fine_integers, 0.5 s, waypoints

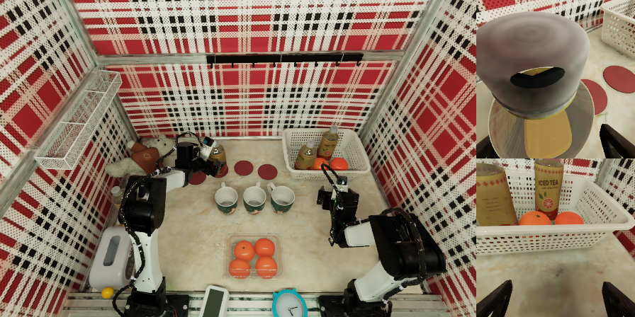R 387 -333 94, 91 -25 -34, -22 -97 12, 94. L 545 152 106, 68 -57 -46, -63 -78 3, 94. Camera -116 34 898, 64 2 -77, 1 -100 -2
38714,-33277,9402,23999,-1662,16535,9440,54456,15218,10569,22792,-7894,13637,9384

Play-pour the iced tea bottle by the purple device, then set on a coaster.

38725,-33284,9429,23988,-1665,16543,9440,50447,20282,17409,24904,-4701,14688,9402
